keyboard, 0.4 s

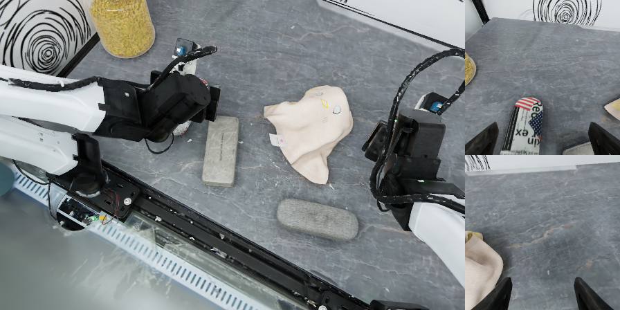R 329 607 321, 36 61 71, 88 5 -48, 67. L -74 595 439, 28 49 82, 95 0 -32, 93. Camera 713, 1 91 42, 100 -1 0

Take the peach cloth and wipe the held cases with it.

R> a44 r13 w14 k5 q2 j2 x12 L> d15 f2 s53 k7 q2 j1
